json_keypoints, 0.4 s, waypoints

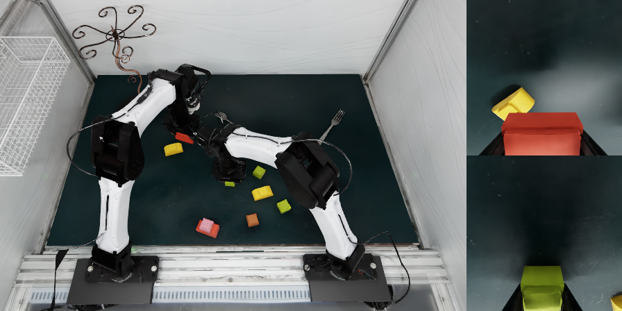R 274 2 22, -1 -1 -100, -11 -99 1, 31. L 414 151 86, -1 0 -100, -36 -93 0, 63. Camera -115 -15 861, 50 1 -87, -1 -100 -1
{"right": {"points": [274.9, 2.8, 141.7, 276.9, 26.9, 21.4, 271.2, -23.7, 21.9]}, "left": {"points": [415.5, 151.1, 206.2, 399.6, 112.5, 86.3, 429.0, 189.9, 86.1]}}

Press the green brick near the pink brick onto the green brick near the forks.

{"right": {"points": [279.6, -11.8, 215.9, 280.8, -2.7, 95.8, 277.6, -22.5, 96.0]}, "left": {"points": [415.6, 151.1, 206.1, 406.7, 131.3, 86.2, 421.9, 171.2, 86.1]}}
